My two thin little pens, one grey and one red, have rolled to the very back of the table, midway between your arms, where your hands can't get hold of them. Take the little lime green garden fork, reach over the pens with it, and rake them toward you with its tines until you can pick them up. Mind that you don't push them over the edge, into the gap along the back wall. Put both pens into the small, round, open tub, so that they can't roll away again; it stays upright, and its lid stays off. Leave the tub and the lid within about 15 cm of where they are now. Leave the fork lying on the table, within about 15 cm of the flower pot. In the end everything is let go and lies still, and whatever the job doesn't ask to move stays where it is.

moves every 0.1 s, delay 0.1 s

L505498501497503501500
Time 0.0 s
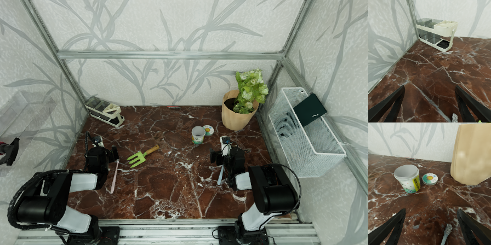C550 R549705378476539589597499526094 L399704376468544584594509532094

L511496501494506502500
L519492503489511503500
L524485507487514504500
L528484507485517505500
L529491503481518505500
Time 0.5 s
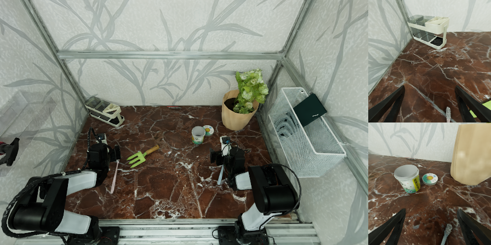C550 R549705378476539589597499526094 L406701378476552582597515519094

L530498498478519506487
L530500497477519506487
L530499497478519506466
L530500496478519506473
L529505496477519507485
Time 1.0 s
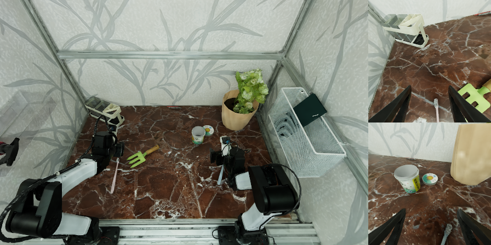C550 R549705378476539589597499526094 L416698379489567574598522496063

L529508494476520507500
L528509493476520507500
L528507493476519506500
L528507493477519506500
L528508493477519506500
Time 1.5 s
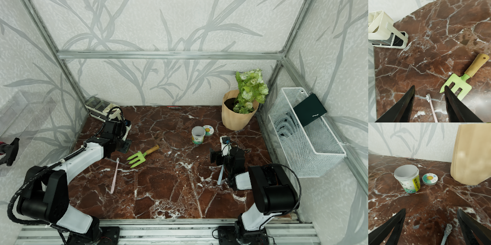C550 R549705378476539589597499526094 L428698380498583556592524468055

L527510491477520506500
L527510491477520506500
L527511491477520506500
L527511490477520506500
L526512489476519506500
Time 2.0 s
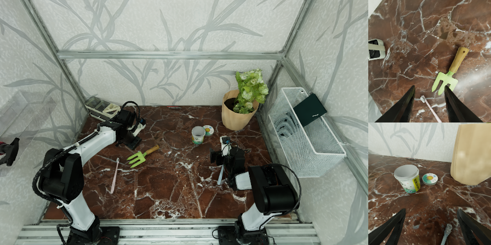C550 R549705378476539589597499526094 L439700382503594535579519442055

L523512487477518506500
L515510486481514505500
L511509485483512505500
L509507486485511504500
L510505490486510503500
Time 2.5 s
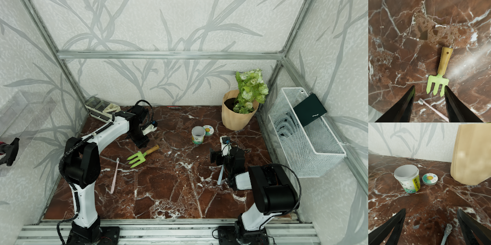C550 R549705378476539589597499526094 L448704382501599514565510425055

L509506489488509503500
L505504488490506502500
L504504488490506502500
L505503491490506502500
L508504493490506502500
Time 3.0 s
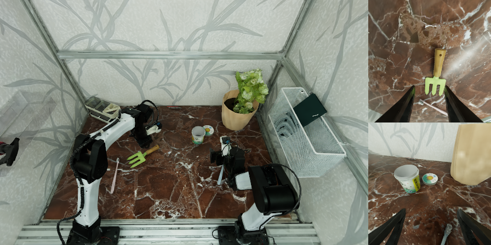C550 R549705378476539589597499526094 L451705382500600508559506420055

L508506491490506502500
L505505489491505502500
L501502489492503501500
L499500490494502501500
L499500492495501501500
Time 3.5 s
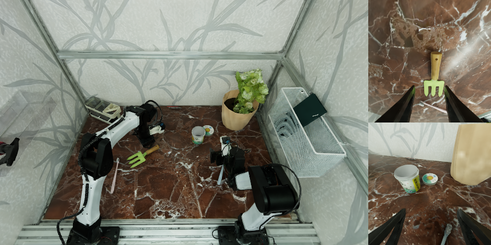C550 R549705378476539589597499526094 L453707382499600502555502417055

L499501492495501501500
L499500493496501500500
L499501494496501500500
L499501496
L500501498
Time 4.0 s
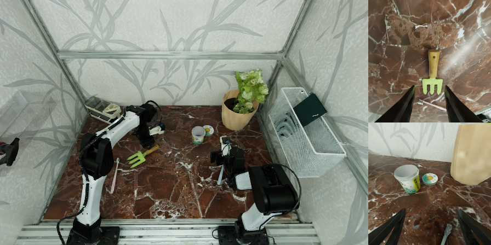C550 R549705378476539589597499526094 L453706380499600499554500416055

hold
hold
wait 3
L502507500
L504514500
L505524500
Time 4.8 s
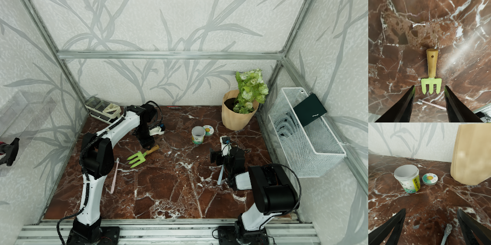C550 R549705378476539589597499526094 L453707380499600498554499416055

L506530498
L506528498
L505524500
L505519502
L503518501
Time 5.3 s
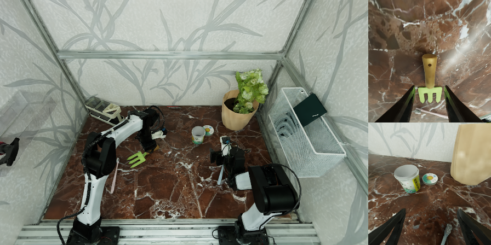C550 R549705378476539589597499526094 L455714379498600497553499415055

L503518500501499500500
L502515498
L502514499
L501514499
L500515499
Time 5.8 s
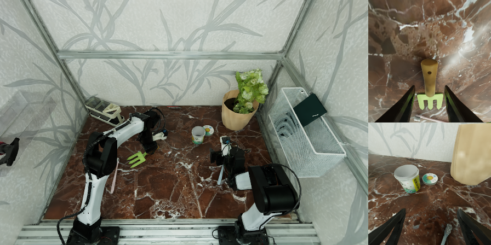C550 R549705378476539589597499526094 L456718380499600499553499415055

L500514497500499501485
L499513497500499501485
L499510498500499501486
L499508498500499501493
L499507498
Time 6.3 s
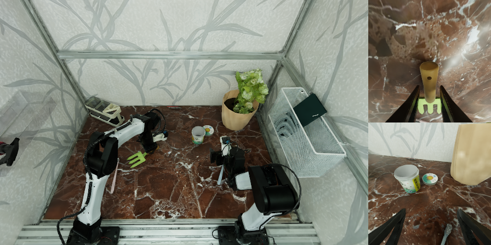C550 R549705378476539589597499526094 L456720380499600499552499415035

L499507498
L499507498
L499507498
L499506498499499501465
L499505498500499501465
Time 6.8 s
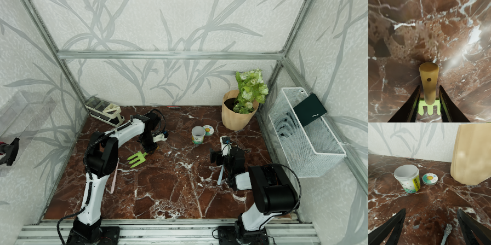C550 R549705378476539589597499526094 L456721380499600498553499415029

L499503499500499500478
L499502499500499500478
L499502498500499500478
L499502498
L499502498
L499502498
L498502498
L498502498
L499503498
L499503498
L498502498
L500497498499502501490
L501491498499504501490
L503486498499509500490
L506481499500514500490
L508480500500520500490
L510480500500524500490
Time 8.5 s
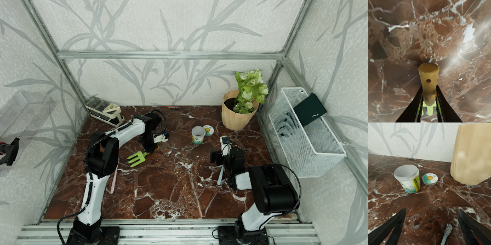C550 R549705378476539589597499526094 L457720379498600498547499412023

L510483500500527500490
L510487499500529500490
L509490498499529500490
L509490499499530500490
L510490500500530500490
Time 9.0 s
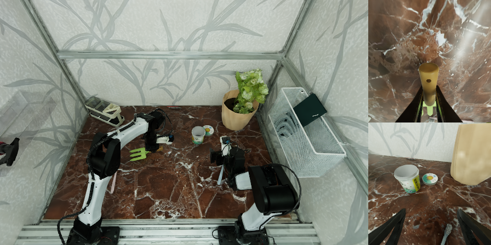C550 R549705378476539589597499526094 L461717379498600499515499401023

L511489499500531500490
L511490499500531500490
L511491499500531500490
L510492500500530500490
L509492499500530500490
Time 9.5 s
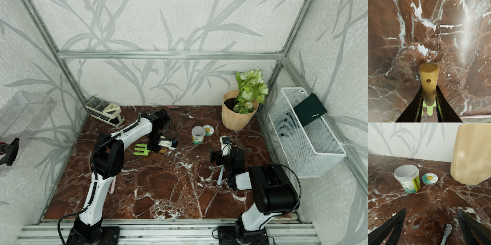C550 R549705378476539589597499526094 L465717379498600499483499401023

L510493500500531500490
L510493500500531500490
L510494500500531500490
L510494499500531500490
L510495499500530500490
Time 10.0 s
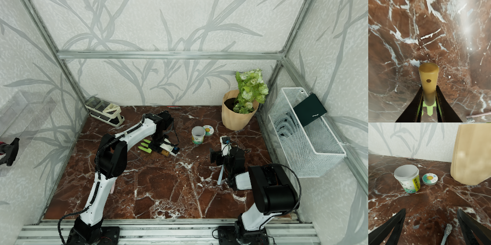C550 R549705378476539589597499526094 L470718379498600500451499413023

L510496499500530500490
L508498500500527500490
L506499500500523500490
L504497501500516500490
L503497503501511499490
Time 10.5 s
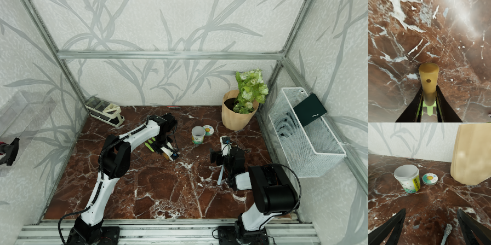C550 R549705378476539589597499526094 L473721378497600499427498432023

L503498504501508499490
L503498504501507499490
L503499503501505499490
L503500502501504499490
L503500502500503499490
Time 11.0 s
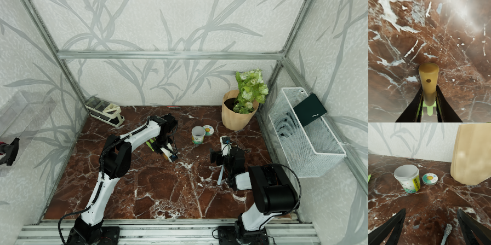C550 R549705378476539589597499526094 L473721379497600500422498437023

L503501501
L503500501500502499525
L502500501500502499525
L502500501500502499522
hold
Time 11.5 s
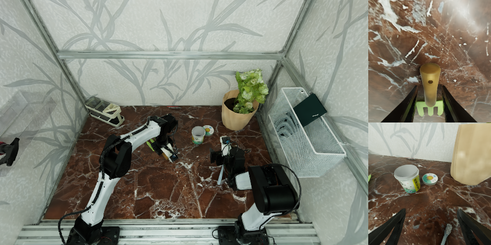C550 R549705378476539589597499526094 L474722379497600501422498438046

hold
L501498500
hold
L501498500
L501498500
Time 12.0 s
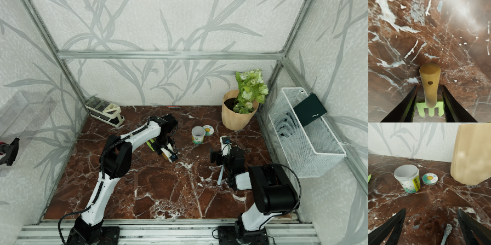C550 R549705378476539589597499526094 L474722379497600501421498439047

L501497500
L500498499
hold
hold
hold
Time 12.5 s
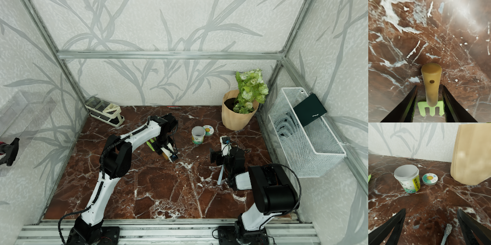C550 R549705378476539589597499526094 L474722380498600501421499439047

hold
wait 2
L499490500
L498480500
L492469499500497499500
L487462498501494498500
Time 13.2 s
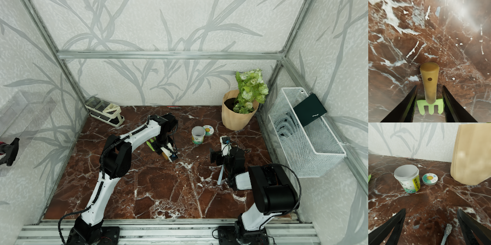C550 R549705378476539589597499526094 L474720379498600499421498439047

L475461494500489498500
L465457495502483496500
L469465495502485497500
R498500499 L467472494501483496505
R495500498 L467479494501481496505
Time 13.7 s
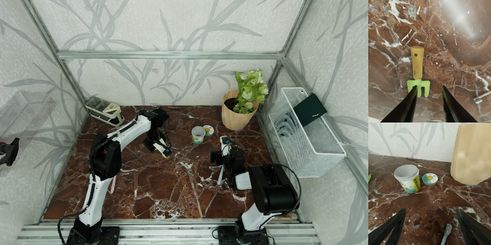C550 R549705378476539589597499526094 L463709377500600498430499428049

R495499498500499500500 L470484492501483496500
R486499494499497500500 L467481497503480495506
R477498490499496500500 L466479499505479494506
R476498489499496500500 L472481499504481495500
R472497488499495500480 L471481500504481495500
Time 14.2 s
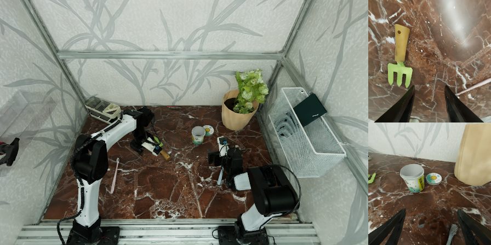C550 R545704377473539588595499530094 L450706372502600495447497415056

R469498487498495500480 L471483499504481495500
R466498486498495500489 L471486496503482495500
R463499486498495500482 L469485497504481495500
R464500487497496500482 L470485498505481495500
R463500488497495500491 L470486497504481495500
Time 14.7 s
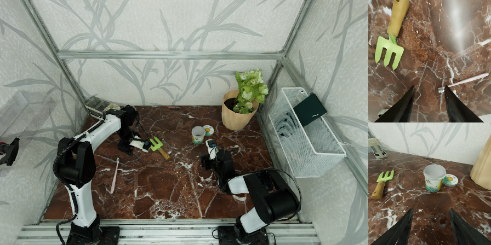C550 R530704372464541584592498540062 L437703370507600495467498406056

R461498493498495500500 L468487498504481496500
R460496497499495501500 L468488498504481496500
R459498499499495501500 L469489497504481496500
R459504499497495500500 L469489496504481496500
R458507500497495499500 L468489496504481496500
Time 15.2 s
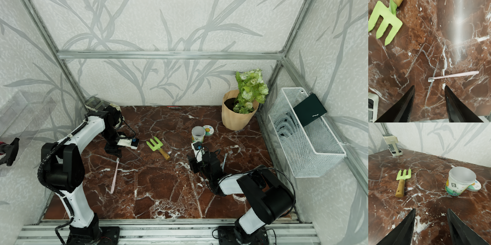C550 R513704368455542578586499551057 L424700367512599496490498400056

R458506501497495499500 L468490497504482496500
R460506502498495500500 L469491497504482496500
R464507503498496500500 L473492497504484497500
R469507504498496500500 L478493497504486497500
R474505503498497500500 L482493499504488498500
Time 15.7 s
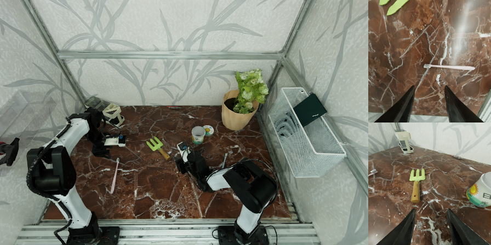C550 R496707368447545572581499559057 L410699364516599499514497401056

R483503502 L488493500504492498500
R485503502499498500500 L490493501504493499500
R486504502 L491493500504493499500
R485504502498498500500 L491493500504493499500
R485503501 L491493500504494499500
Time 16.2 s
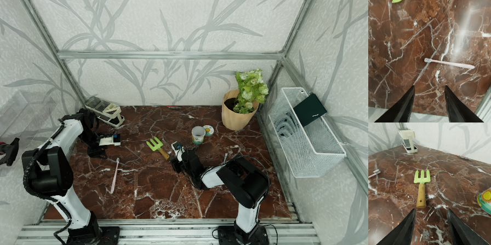C550 R491708369446546570579500561057 L406699364517598500522496402056

R486503501 L492493500504494499500
R486504500499498500500 L492494499504494499500
R486505500 L492494499504494499500
R489504500 L493494500504495500500
R491502501 L496493501504497500500
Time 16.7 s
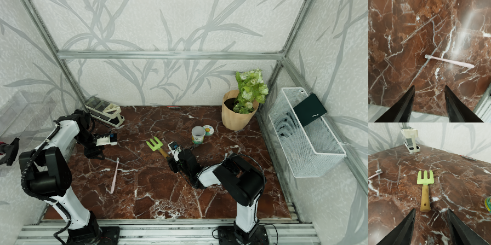C550 R487709369444546569578500563057 L403699363519598501527496404056

R494501500 L498493502504498500500
R495501501 L498493502505498500500
R495502500 L498493502505498500500
R495502500 L498493502505498500500
R496502500 L499494502504498500500
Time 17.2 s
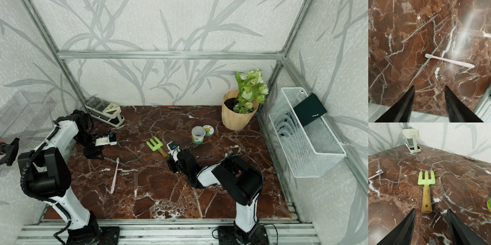C550 R486709369444546569577500564057 L402698363519598503528497404056

L499497502
hold
hold
hold
hold
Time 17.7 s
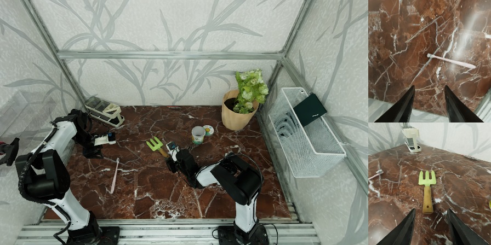C550 R485709369444546569578500563057 L402697363519598505530500404056

hold
R496504503500498501500
R493509505501498501500
R489514508502497502500
R488512508504496503500
R488505508505496504500
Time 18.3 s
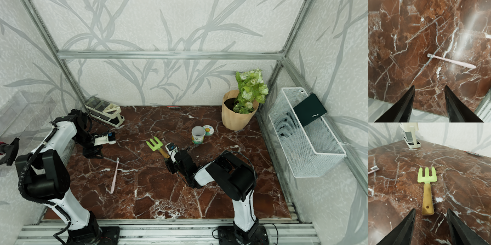C550 R484716371445549567577500563057 L402697363519598505530500404056

R489498508505496505500
R490495508506497505500
R491496508505497504500
R493499506505497503500
R495497504504497503500
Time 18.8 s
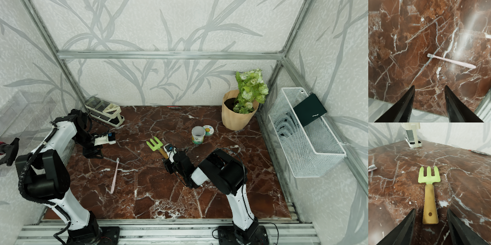C550 R481719373442546568576501565057 L402697363519598505530500404056

R496497504504498502500
R496498505504498502500
R497498505503498502500
R498498503503498501486
R499497502503498501486
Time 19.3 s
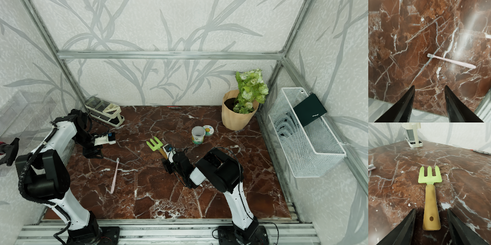C550 R480721374441545568576501565054 L402697363519598505530500404056

R499495503503498501487
R499496503503498501494
R499495502503498501500
R499496502503498501500
R499496501
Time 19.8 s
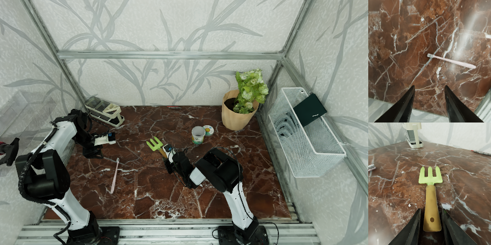C550 R479720374440543568575501566038 L402697363519598505530500404056

R500498500
R501499500501499500462
R502501500500500500462
R502502500499500500476
R502502500499501500476
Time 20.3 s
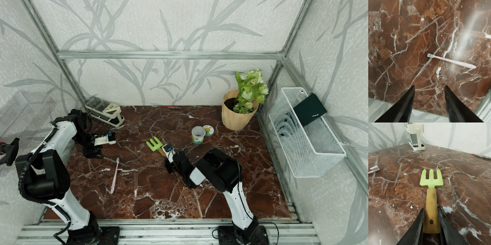C550 R478719374439542567574500567026 L402697363519598505530500404056

R502502500499501500476
R502502500
R502502500
R502502500
R502502500
R501502499
hold
R501502499
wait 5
R501494503
R501486506499502499490
R502478516498506499490
R503469525497510498490
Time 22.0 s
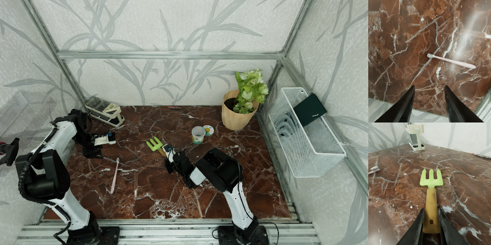C550 R478719374439543567574501567026 L402697363519598505530500404056

R505464536496515499490
R506461542497519499490
R505464534498516500490
R507465535498517500490
R510467537497519499490
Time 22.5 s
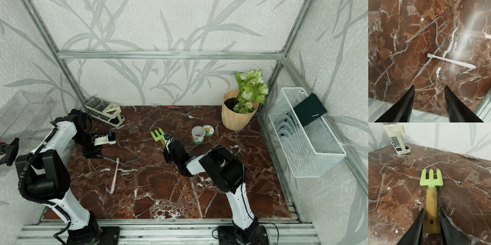C550 R480713386453549573585502553026 L402697363519598505530500404056

R508467534499517500490
R509469537499518500490
R512480535496519499490
R511486531496517498490
R512489528496516498490
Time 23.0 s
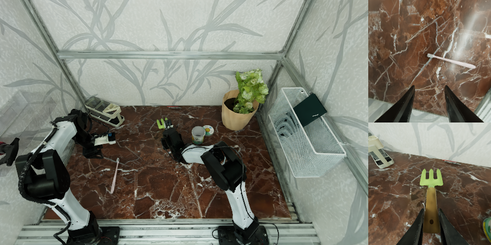C550 R482704401471552581595503532026 L402697363519598505530500404056

R513492523496515497490
R510491522497513498490
R509490520498512498490
R507489515499509499490
R506489513499508499490
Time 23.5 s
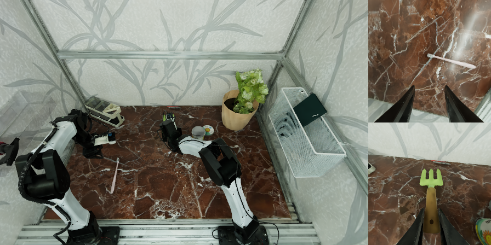C550 R485704407483556581598502519026 L402697363519598505530500404056

R505489511500507500490
R505488513501506500490
R505487513501506500490
R504486514501506500490
R504485514501507500490
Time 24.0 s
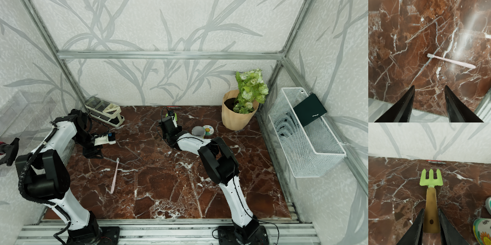C550 R487704411490559580599501512026 L402697363519598505530500404056

R503486510502505500490
R502488507502504500490
R502489505502503500490
R501488505
R500487505503502500490
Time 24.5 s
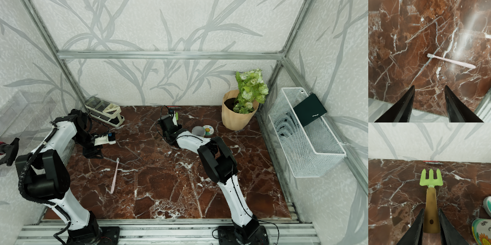C550 R488704412493560580600501509026 L402697363519598505530500404056

R500485506503501500490
R499487505503501500490
R500491503
R501496501
hold
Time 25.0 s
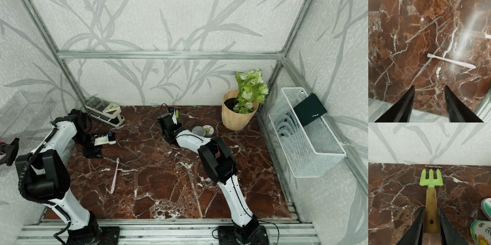C550 R487701413494558581600501507026 L402697363519598505530500404056

hold
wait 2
R500499506
R500499513
R500499522501500501490
R500504527
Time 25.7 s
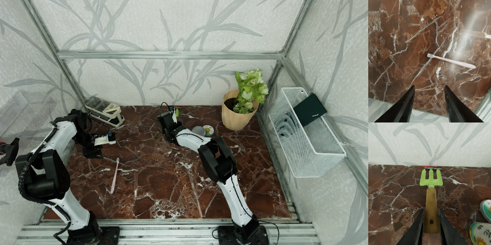C550 R488699417494556583600501506026 L402697363519598505530499404056

R500510529
R498512529498499500490
R497512527
R496512525497498500490
R496514522496497500490
